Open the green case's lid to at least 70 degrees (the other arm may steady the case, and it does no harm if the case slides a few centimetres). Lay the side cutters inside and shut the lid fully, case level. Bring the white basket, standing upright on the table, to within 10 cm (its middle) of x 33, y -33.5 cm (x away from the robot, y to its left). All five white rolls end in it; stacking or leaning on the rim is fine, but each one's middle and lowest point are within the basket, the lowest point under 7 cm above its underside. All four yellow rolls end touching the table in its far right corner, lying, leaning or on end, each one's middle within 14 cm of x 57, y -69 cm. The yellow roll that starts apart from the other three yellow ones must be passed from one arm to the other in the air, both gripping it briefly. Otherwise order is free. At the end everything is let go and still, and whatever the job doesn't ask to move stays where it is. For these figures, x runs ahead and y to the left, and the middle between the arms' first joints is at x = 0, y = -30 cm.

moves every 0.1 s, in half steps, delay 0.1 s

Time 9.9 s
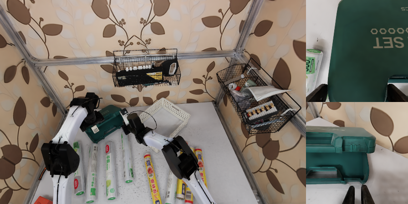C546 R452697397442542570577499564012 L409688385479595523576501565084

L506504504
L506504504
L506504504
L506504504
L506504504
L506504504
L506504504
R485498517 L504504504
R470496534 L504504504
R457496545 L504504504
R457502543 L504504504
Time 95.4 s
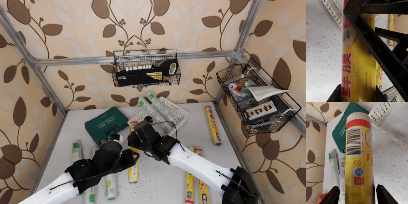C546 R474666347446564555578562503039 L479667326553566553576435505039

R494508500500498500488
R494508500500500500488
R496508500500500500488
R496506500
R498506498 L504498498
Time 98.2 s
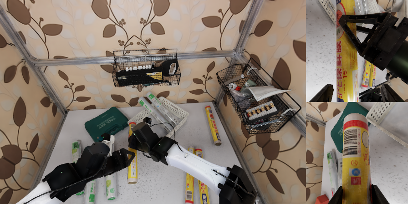C546 R472668347446565554578562503039 L472653319557561555572431502069

R600514557500502474490 L331602511482478555500
R624516568502500466490 L339628513478482561500
R633516573503496462490 L343628512478484559500
R633514573503494460490 L347612514482486555500
R629516573503492460490 L347606516484488555500
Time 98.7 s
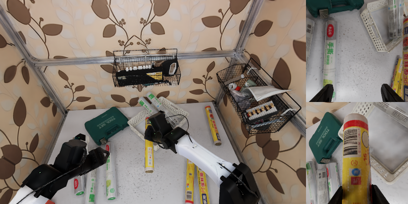C546 R495673360461573556587549497039 L441664325529575560585451521069

R627528573501490458490 L348604520484488555500
R628540571497490456490 L350602524486488555500
R630542571497490456490 L350596528486486553500
R629540573499490456490 L364582525489488549500
R631536575499492456490 L378570524491490546500
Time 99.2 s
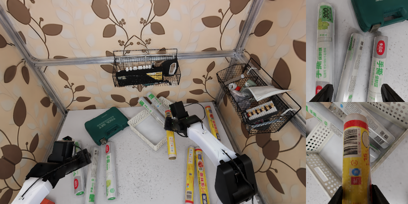C546 R523679376480580556596527496039 L413682332499583555591478536069

R633538577501492456490 L407554514493494538500
R633540579501494456490 L427542507494496530500
R635544579499494454490 L454528499495498522500
R635542585501494454490 L470520492493498516500
R637540587503494454490 L481520485491498509500
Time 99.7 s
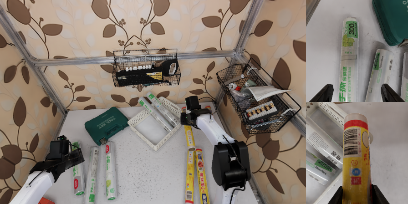C546 R550689391500584554600503495039 L399688337483581556592492539069

R637540587503496454490 L485524479489498507500
R631542585505496460490 L485526477487498507500
R623544584504496466490 L485526477487496507500
R588556568505496490490 L487522479490496505500
R556564556505496512490 L491516483492498503500
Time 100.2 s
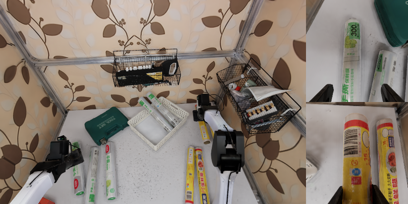C546 R576700406518582554598482495039 L398689337481581555592495540069

R522562538504496524490 L495510488494498502500
R500554532506494530490 L499506492
R488542525506494526490 L502502496
R487536521507496520490
R487522517507496514490
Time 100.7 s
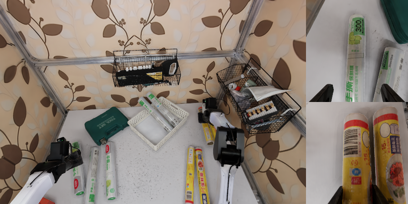C546 R582713411508584554600493495039 L397691335479583552591498541069

R489516513505498510490
R494516506502498506490
R496520500
R498522498
R498522498
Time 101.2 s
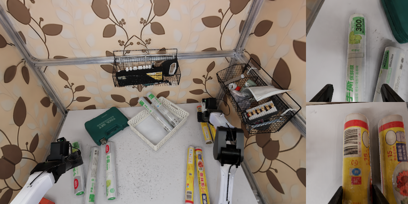C546 R581712413505582558600497496039 L397691335479583552591498541069

R498522496
R500516496
R500508498
hold
hold
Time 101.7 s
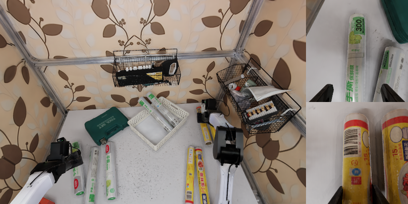C546 R580715413503582557600499496039 L397691335479583552591498541069

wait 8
R502502498498502500514
R502502498498502500512
R500502498498500500509
R500494500
R502490502
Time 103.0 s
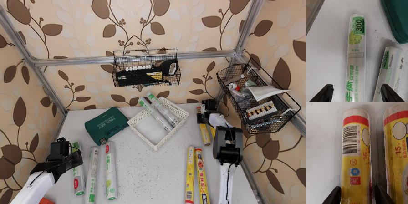C546 R580716412503583556600499496050 L397691335479583552591498541069

R502490502
R501462486503500488500
R502436468504500476500
R482402439500506470500
R465362422500512468500
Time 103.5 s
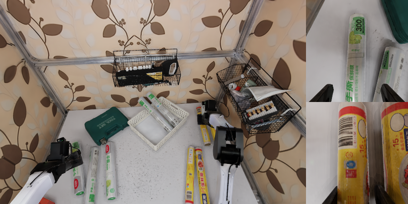C546 R581716409507585553600495494050 L397691335479583552591498541069

R425366429495524488500
R398396433485536509500
R390444431474548526487
R391472425466556536487
R393486419461560540493
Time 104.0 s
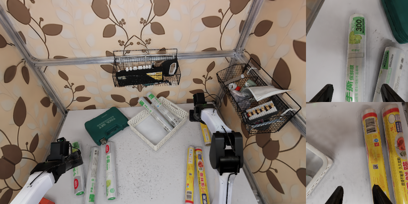C546 R564695399514587547598494481041 L397691335479583552591498541069

R389500416457562543500
R386508412453560545500
R382504412453558545500
R391500419457554541500
R401496423461548538500
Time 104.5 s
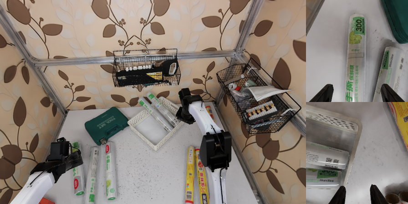C546 R542691390502596527585512449038 L397691335479583552591498541069

R426500435468538530500
R443502448472530522500
R466504464481518513500
R478504474487510507500
R485504479490504503500
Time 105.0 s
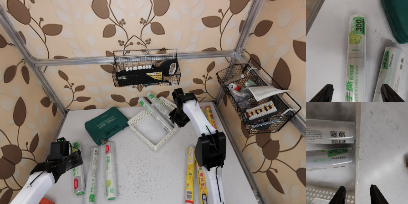C546 R531690383490599514570517431038 L397691335479583552591498541069

R489504483492500501500
R489504483494500500500
R491504485
R491504487
R495504490
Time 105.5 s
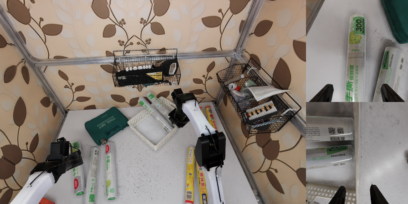C546 R529690382490599513569517430038 L397691335479583552591498541069

R501504492
R502504494
R502502496
hold
R502496502
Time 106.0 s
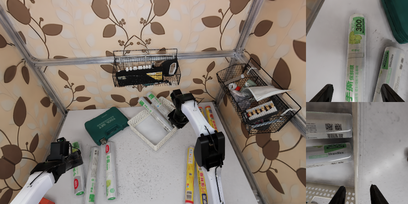C546 R529691381490599511570515430038 L397691335479583552591498541069

R502496502
R502496502
R502496502
R502496502
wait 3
R498520506500498500500
R493544510
R491564511500496500500
R489578513
R487568517
R487560519506496502500
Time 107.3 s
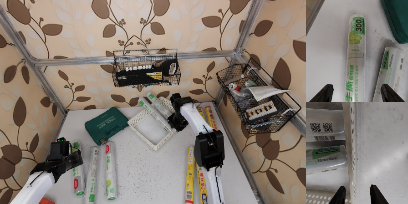C546 R529699380491599509570513430038 L397691335479583552591498541069

R487542519506496500500
R487530513
R489520509
R492518505
R494520502
